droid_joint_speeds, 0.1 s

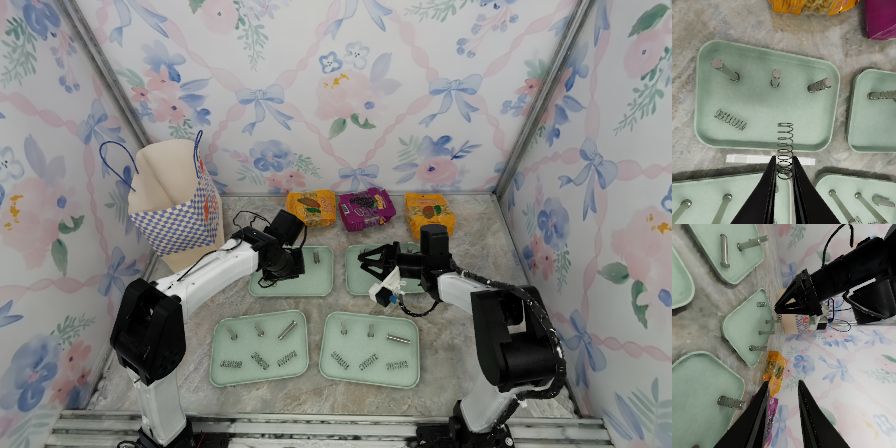R joints 6 97 49 16 -62 -114, 375 -117 158, 31 92 -24, 17 20 97, 30. L joints -33 111 90 -48 -6 -38, 390 76 106, 35 -10 -93, 8 -99 14, 16. Camera -103 -56 878, 64 1 -76, -3 -100 -3

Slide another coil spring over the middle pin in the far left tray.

[0.32, 0.26, 0.05, 0.74, 0.26, 0.35, 0.61, 0.14, -0.08, 0.02, 0.02, 0.50, 0.65, 1.00]
